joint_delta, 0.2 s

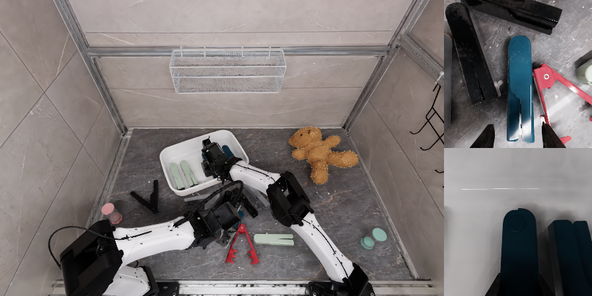R joints 45 152 124 -19 13 13, 505 124 24, 63 29 -72, 43 -90 1, 30. L joints -58 80 41 -26 -11 -19, 189 58 76, 37 -27 -89, -58 -81 0, 42. Camera -111 65 879, 64 0 -77, 0 -100 -1

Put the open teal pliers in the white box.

R500498500500503500484 L500500500500500500501
